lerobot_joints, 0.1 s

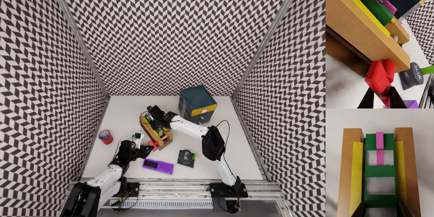R joints 51 129 114 -40 9 11, 382 127 121, 46 34 -82, 60 -80 1, 38. L joints -15 55 5 21 37 -27, 222 144 86, 52 -75 -40, -39 -63 67, 19. Camera -112 61 901, 62 1 -78, 1 -100 -1
{"right_j1.pos": 51.0, "right_j2.pos": 128.6, "right_j3.pos": 113.6, "right_j4.pos": -39.8, "right_j5.pos": 8.6, "right_j6.pos": 10.8, "right_grip.pos": 40, "left_j1.pos": -14.7, "left_j2.pos": 55.4, "left_j3.pos": 5.0, "left_j4.pos": 21.1, "left_j5.pos": 36.6, "left_j6.pos": -27.4, "left_grip.pos": 20}

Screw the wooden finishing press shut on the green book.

{"right_j1.pos": 51.1, "right_j2.pos": 127.9, "right_j3.pos": 113.0, "right_j4.pos": -39.4, "right_j5.pos": 8.8, "right_j6.pos": 10.8, "right_grip.pos": 21, "left_j1.pos": -14.9, "left_j2.pos": 55.1, "left_j3.pos": 4.5, "left_j4.pos": 22.5, "left_j5.pos": 36.0, "left_j6.pos": -1.0, "left_grip.pos": 20}
